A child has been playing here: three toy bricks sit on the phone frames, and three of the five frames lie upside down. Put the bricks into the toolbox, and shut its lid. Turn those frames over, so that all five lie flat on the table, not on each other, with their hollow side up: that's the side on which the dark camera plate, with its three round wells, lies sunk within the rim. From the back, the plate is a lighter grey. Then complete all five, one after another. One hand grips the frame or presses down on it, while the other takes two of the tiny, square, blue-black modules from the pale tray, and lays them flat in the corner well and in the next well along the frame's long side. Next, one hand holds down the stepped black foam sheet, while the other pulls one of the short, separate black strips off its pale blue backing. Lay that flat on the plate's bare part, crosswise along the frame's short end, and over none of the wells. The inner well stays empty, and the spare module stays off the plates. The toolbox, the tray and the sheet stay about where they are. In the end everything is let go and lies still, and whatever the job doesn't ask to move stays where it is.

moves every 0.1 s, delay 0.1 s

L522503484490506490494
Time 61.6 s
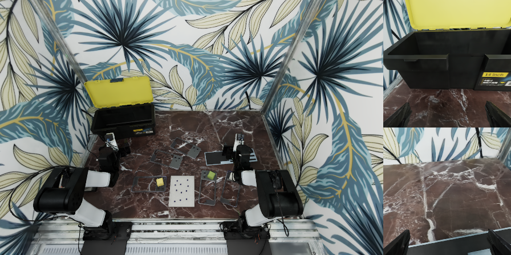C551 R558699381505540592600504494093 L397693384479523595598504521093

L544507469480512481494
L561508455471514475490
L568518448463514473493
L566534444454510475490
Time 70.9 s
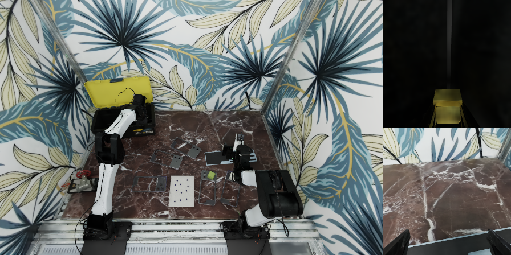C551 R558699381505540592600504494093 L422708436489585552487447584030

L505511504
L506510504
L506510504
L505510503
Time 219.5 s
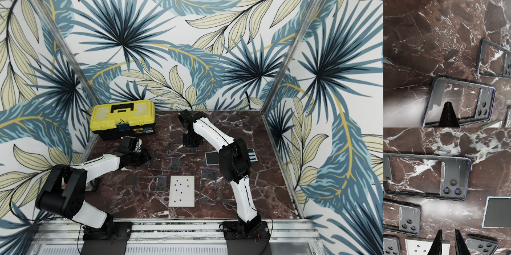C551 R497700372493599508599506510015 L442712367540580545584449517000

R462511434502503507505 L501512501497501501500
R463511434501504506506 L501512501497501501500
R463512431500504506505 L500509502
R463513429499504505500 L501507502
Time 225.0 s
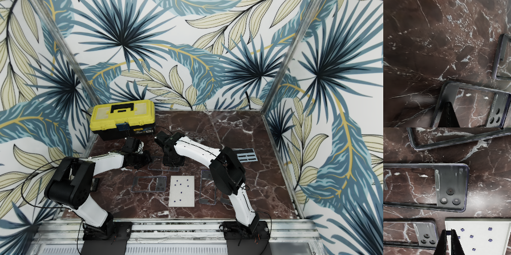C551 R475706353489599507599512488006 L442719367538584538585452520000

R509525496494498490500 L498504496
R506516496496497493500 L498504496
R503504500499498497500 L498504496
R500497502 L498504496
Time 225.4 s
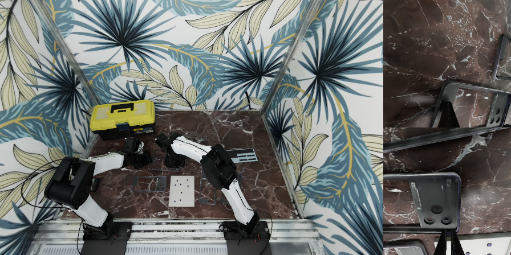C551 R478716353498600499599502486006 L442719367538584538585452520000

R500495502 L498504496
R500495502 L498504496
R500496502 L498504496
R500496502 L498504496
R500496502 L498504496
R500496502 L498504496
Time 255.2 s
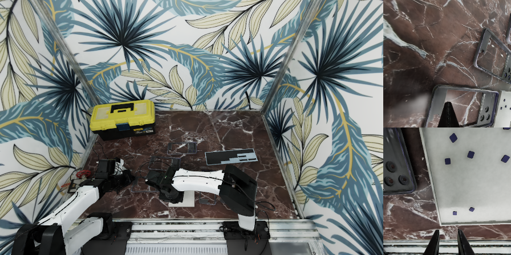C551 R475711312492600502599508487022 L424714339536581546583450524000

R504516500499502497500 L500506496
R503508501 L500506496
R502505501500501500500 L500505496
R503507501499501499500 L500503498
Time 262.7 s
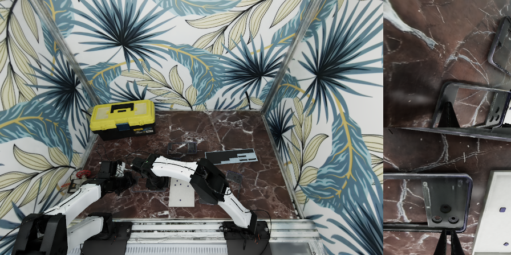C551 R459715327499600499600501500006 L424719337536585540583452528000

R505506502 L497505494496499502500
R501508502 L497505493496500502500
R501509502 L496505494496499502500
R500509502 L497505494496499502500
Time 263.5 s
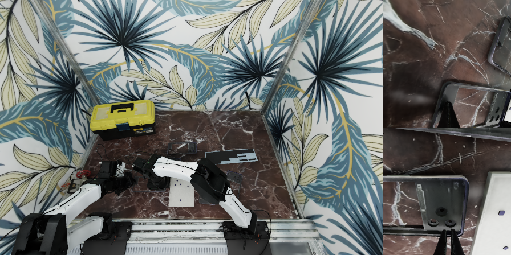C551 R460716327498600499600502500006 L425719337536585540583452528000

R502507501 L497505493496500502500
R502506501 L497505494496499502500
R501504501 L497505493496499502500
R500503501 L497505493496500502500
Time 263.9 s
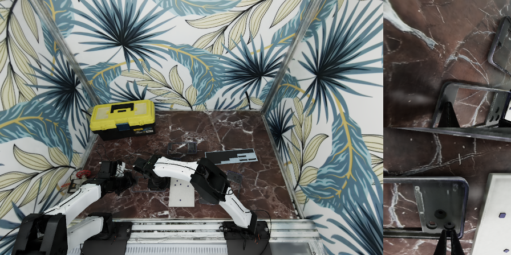C551 R461717327498600499600502500006 L425719337536585540583452528000

R500503500 L497505494496499502500
R501503500 L497505494496499502500
R500503500 L497505493496500502500
R501503500 L497505494496499502500
R501502500 L497505493496499502500
R500502500 L497505493496500502500
R500502500 L497505494496499502500
R501502499 L497505494496499502500
R500502499 L497505493496500502500
R500502499 L497505494496499502500
R500502499 L497505494496499502500
L497505493496500502500
L496505494496499502500
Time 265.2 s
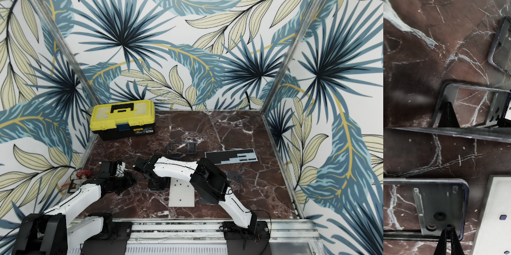C551 R461718328498600499600502500006 L425719337536585540583452528000

L497505494496499502500
L498505493496500502500
R500499500500501500508 L497505493496500502500
R500499500500501500508 L497505494496499502500
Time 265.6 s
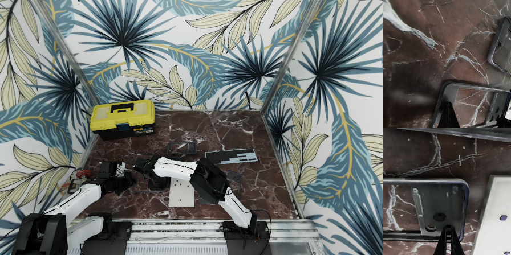C551 R461718327499600499600501500007 L425719337536585540583452528000

R500499500500501500505 L497505493496499502500
L497505493496500502500
L497505494496499502500
L497505494496499502500
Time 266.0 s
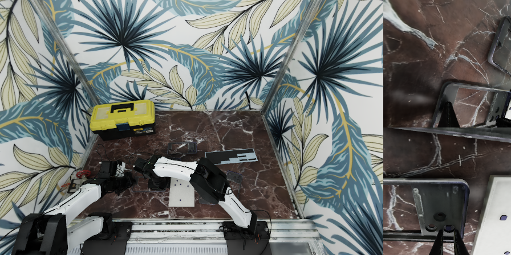C551 R461718328499600499600501500013 L425719337536585540583452528000

R498485501502500504500 L497505493496500502500
R496469502504500507500 L497505494496499502500
R494455503506500511500 L497505494496499502500
R493441505507500515500 L497505493496500502500
R514449508506509514500 L496505494496499502500
R536467508504518510500 L497505494496499502500
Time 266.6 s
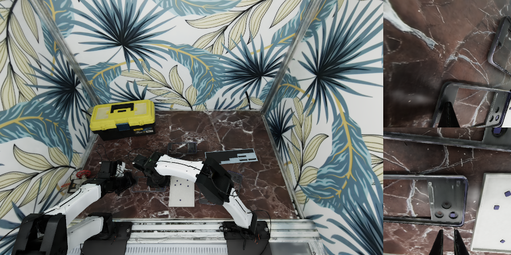C551 R460708329491600503600509499013 L425719337536585540583452528000

R562491509501528506507 L498505493496500502500
R573503514500535505507 L497505493496500502500
R565510514500534504507 L497505494496499502500
R552511513501530504500 L497505494496499502500
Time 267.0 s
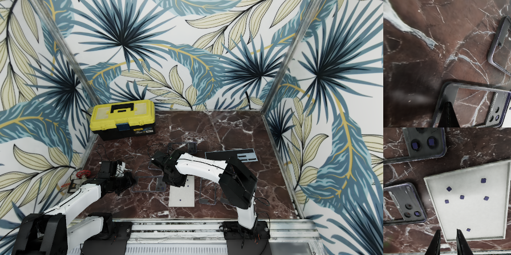C551 R482707329492600504596509473020 L425719337536585540583452528000

R527518508500519501500 L497505493496500502500
R514526503498510497500 L497505494496499502500
R502520501498504498500 L497505493496499502500
R501517500498502498500 L497505493496500502500
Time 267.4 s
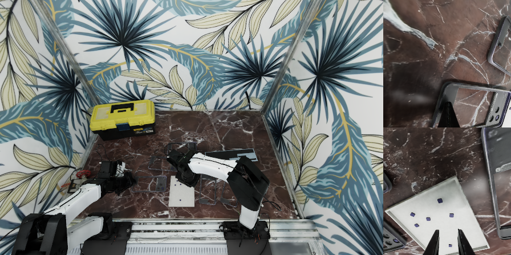C551 R493712331495600503588506454022 L425719337536585540583452528000

R501510499 L497505494496499502500
R501507499500500500500 L497505494496499502500
R501508498 L497505493496500502500
R502509497499500499500 L496505494496499502500
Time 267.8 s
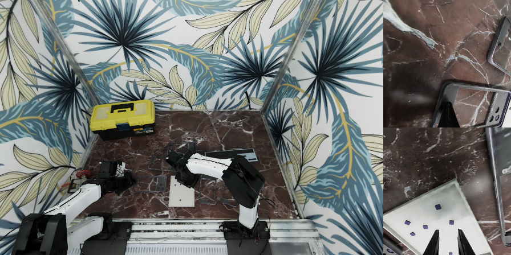C551 R493715331497600502588504453022 L425719337536585540583452528000

R503510497498500498500 L497505493496499502500
R504510497 L498505493496500502500
R503507497 L497505493496500502500
R502504498 L497505494496499502500
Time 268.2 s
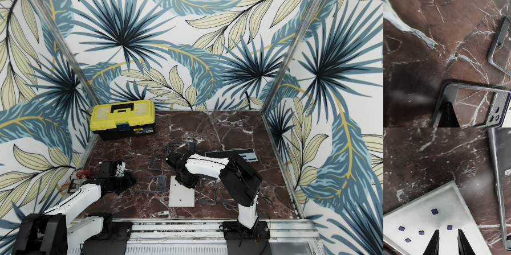C551 R493717331499600501588501453022 L425719337536585540583452528000

R501503498 L497505493496499502500
R501503498 L497505493496500502500
R501503498 L497505494496499502500
R502503498 L497505493496499502500
R502503498 L497505493496500502500
R501502498 L496505494496499502500
L497505494496499502500
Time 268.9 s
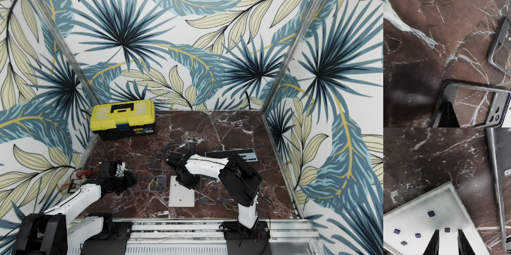C551 R494718330499600500588501453022 L425719337536585540583452528000

R498499500 L498505493496500502500
L497505493496500502500
L497505494496499502500
L497505493496499502500
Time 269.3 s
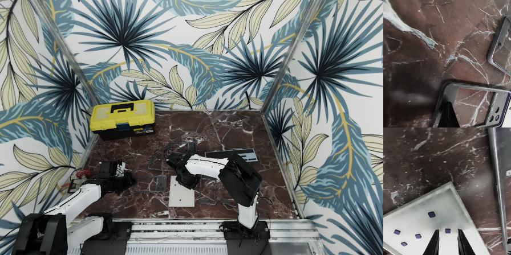C551 R494719330499600500588501453022 L425719337536585540583452528000

R501502499499500499500 L497505493496500502500
R502505498498500498500 L497505494496499502500
R503508498498500497500 L497505493496499502500
R503510497497500496500 L497505493496500502500
R503510497497500497500 L496505494496499502500
R503508498498500497500 L497505494496499502500
R503508498498500497500 L498505493496500502500
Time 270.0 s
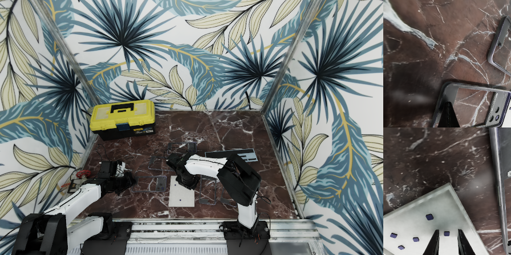C551 R494720330500600500588500453022 L425719337536585540583452528000

R503508497498500497500 L497505493496500502500
R503508497498500497485 L497505493496499502500
R503508498498500497485 L497505493496499502500
R505507496497500497493 L497505493496500502500
R507507495497500496500 L497505494496499502500
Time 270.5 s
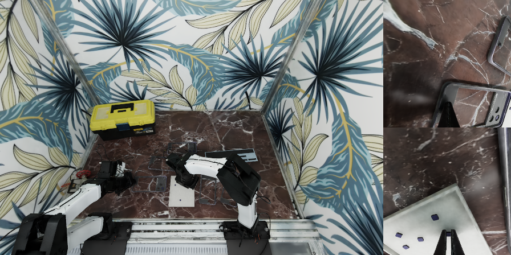C551 R493720331499600501588502453006 L425719337536585540583452528000

R507507494497500496500 L497505494496499502500
R507507494497500496500 L497505493496500502500
R504495497500500499500 L497505493496499502500
R502483499502500503500 L497505493496499502500
R499471501505500506500 L497505493496500502500
R496460504508500510500 L497505494496499502500
R483454506509497512500 L497505493496499502500
R473456505509493511500 L497505493496500502500
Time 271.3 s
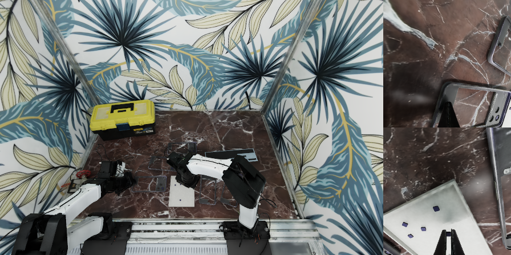C551 R493714331494600504588507453006 L425719337536585540583452528000

R448467500506483506500 L497505494496499502500
R426474496505474504500 L497505493496499502500
R413483494504467501500 L497505493496500502500
R416490492503465498500 L496505494496499502500
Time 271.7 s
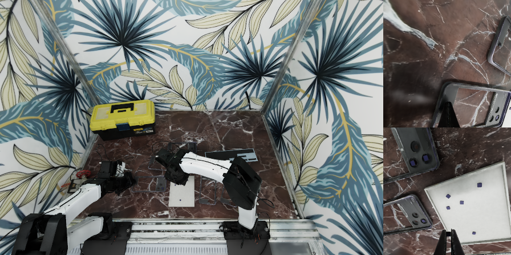C551 R475705332486599508593516468006 L425719337536585540583452528000

R440499492501471495500 L497505493496499502500
R462506493499478493500 L498505493496500502500
R490518493497486490500 L497505493496500502500
R502526494496492489500 L497505494496499502500
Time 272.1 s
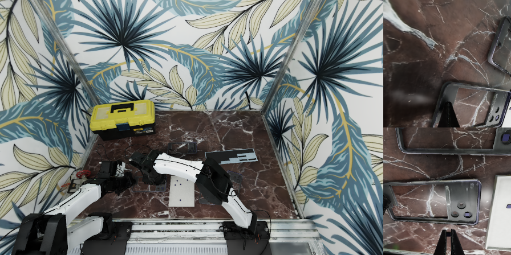C551 R454708331488599505599512493006 L425719337536585540583452528000

R505520494497495492500 L497505493496499502500
R502510496499496496500 L497505493496500502500
R498500499500497500500 L497505493496499502500
R496496500501497501500 L497505493496499502500
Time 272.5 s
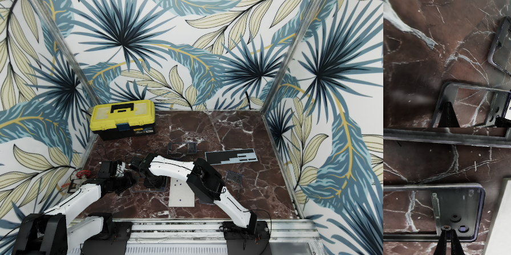C551 R456717329498600500600502496006 L425719337536585540583452528000

R496498499 L497505493496500502500
R497500499500497500500 L496505494496499502500
R497502499 L497505493496499502500
R497503499500497499500 L498505493496500502500
R497501499 L497505493496500502500
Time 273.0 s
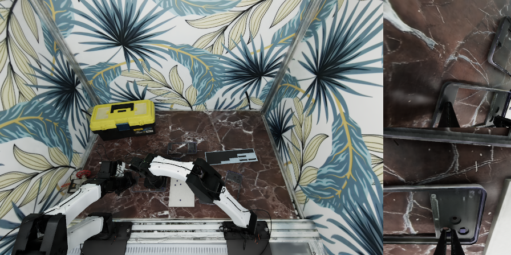C551 R456718329499600499600501497006 L425719337536585540583452528000

R496497500 L497505494496499502500
R496496500 L497505493496499502500
R496495500 L497505493496500502500
R496495500 L497505494496499502500
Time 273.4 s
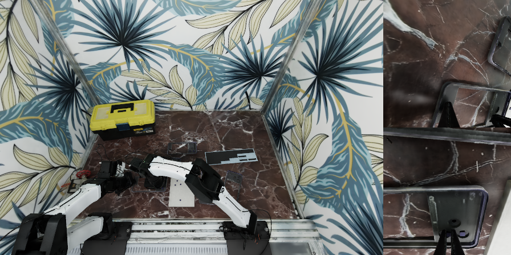C551 R457719329500600499600500497006 L425719337536585540583452528000

R496496500 L497505493496499502500
R497497499 L497505493496500502500
R498498499 L496505494496499502500
L497505493496499502500
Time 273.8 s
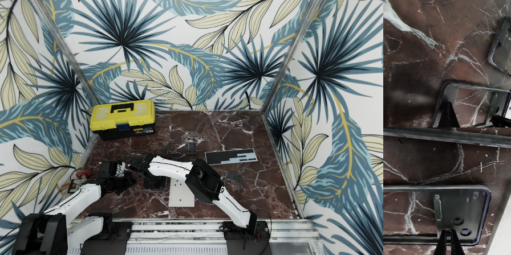C551 R456718329499600499600501499006 L425719337536585540583452528000

L498505493496500502500
L497505493496500502500
L497505494496499502500
L497505493496499502500
R501501501500501500508 L497505493496500502500
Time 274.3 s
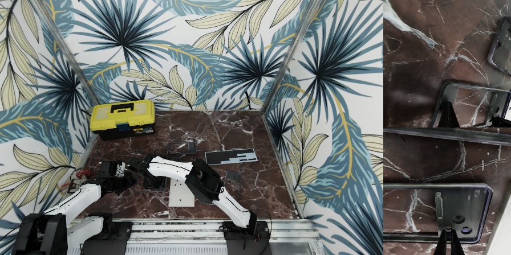C551 R455718329499600499600501499006 L425719337536585540583452528000

R500501501500501500508 L497505493496499502500
R500501501500501500505 L497505494496499502500
L497505493496500502500
L496505494496499502500
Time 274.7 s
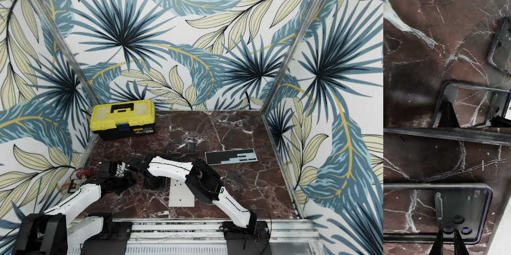C551 R455718329499600499600501499013 L425719337536585540583452528000

L497505493496499502500
R498484502502500504500 L498505493496500502500
R496468503504500508500 L497505493496500502500
R494453504505500512500 L497505494496499502500
R492439505507500515500 L497505493496499502500
R510443510507506514500 L498501497499500501500
R530456515506512511500 L498497500501500500500
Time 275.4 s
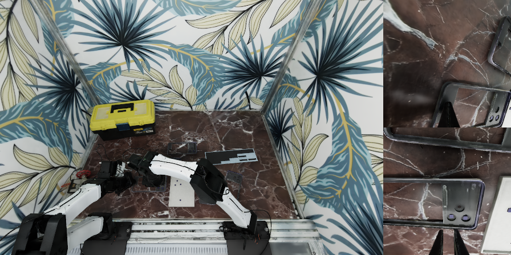C551 R454709330492600503600508499013 L425719337536585540583452528000

R556476521503520506500 L499490503505500500500
R569487531503525505500 L499483505509500501500
R574492535503528505500 L499477508512500500500
R574491534504528506500 L499475509513500500500
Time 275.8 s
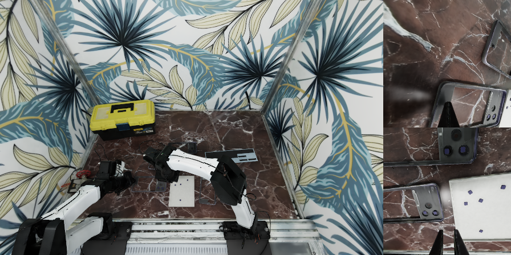C551 R474704334492599506598509482013 L425716338536582544583450525000

R570491533505528506500 L501478508512500500500
R571492532506527506500 L502478508512500500500
R572494532505527505505 L521480513511505503500
R574495530505527504505 L538481518510510505500
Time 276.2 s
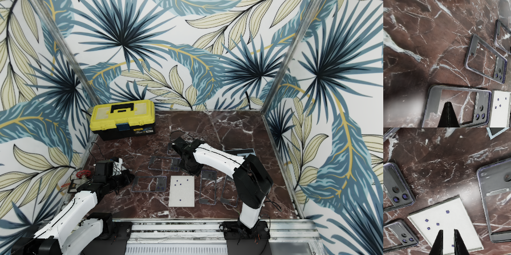C551 R497703342493599509589510456013 L425710340537577553583447519000

R574495530505526503500 L560482526510516508500
R575496529504525503500 L568476538513516509500
R575497528504525502500 L576472545517516509500
R576498528504524502500 L578470547518515508500
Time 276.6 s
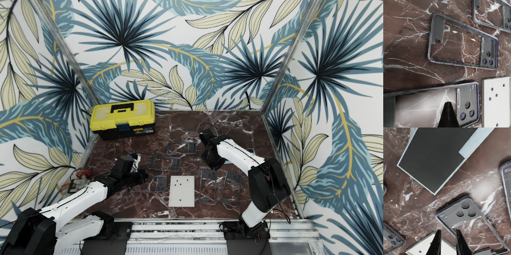C551 R527704352496599512568511428017 L445710341542580544589455496000

R575498526504522502500 L579469547519516506500
R575498526504522502500 L580471545518517507500
R574500526504521502500 L580474541518519507500
R572501530504521502500 L582475538517521508500
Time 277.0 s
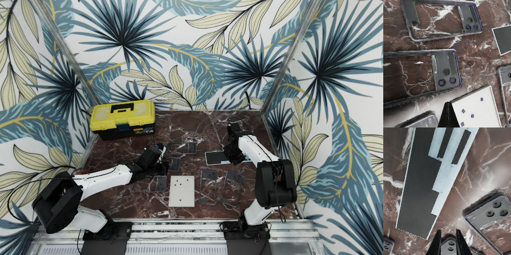C551 R554705359501599513543511410017 L472706352545578543589465471000

R572501532504521502505 L582477536516522508500
R573499533504522502505 L581480534516522509500
R558506526502517502500 L579483530515523509500
R542513517499513503500 L578486527514523510500
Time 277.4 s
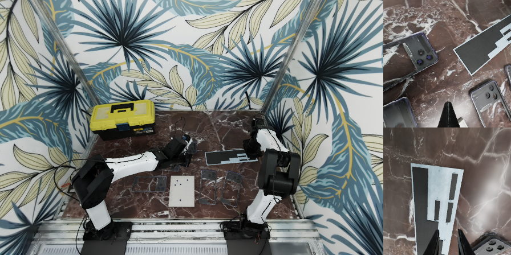C551 R580706367505599513517512402022 L500701362551575543581476447000

R518523504495506504500 L578487526514524511500
R504528498492502505500 L578488526514524511500
R498521497494501505500 L564498520511522511500
R497511499497500504500 L549508514508519511500
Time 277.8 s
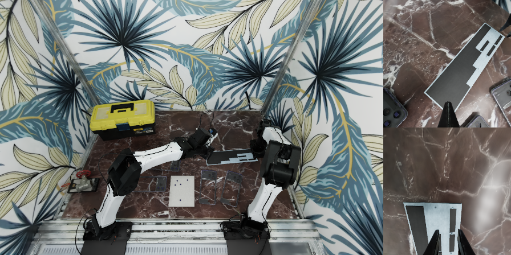C551 R588715369504600505509504401022 L528697371556572541567490426000

R497502501 L524525504503513512500
R498499501 L508534499499507511500
R498501501501500502500 L499539495496504510500
R498503500500500503500 L500537496496502508500
